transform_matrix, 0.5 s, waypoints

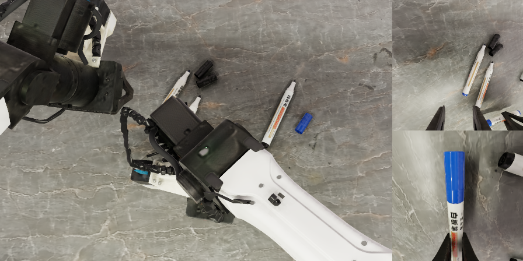R 230 -22 31, -6 0 -100, 100 -6 -6, 13. L 355 136 99, 22 -33 -92, -7 -95 32, 32. Camera 163 -5 751, 22 2 -98, 11 -99 0
right matrix: 0.059 0.997 -0.057 0.230 0.998 -0.059 0.002 -0.022 -0.001 -0.057 -0.998 0.031; gripper: 0.013
left matrix: 0.974 -0.073 0.216 0.355 0.002 -0.945 -0.326 0.136 0.228 0.318 -0.920 0.099; gripper: 0.032

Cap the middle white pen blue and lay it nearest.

right matrix: 0.002 1.000 0.003 0.239 1.000 -0.002 0.004 -0.019 0.004 0.003 -1.000 0.018; gripper: 0.000
left matrix: 0.978 -0.127 0.166 0.352 -0.074 -0.953 -0.295 0.148 0.196 0.276 -0.941 0.099; gripper: 0.033
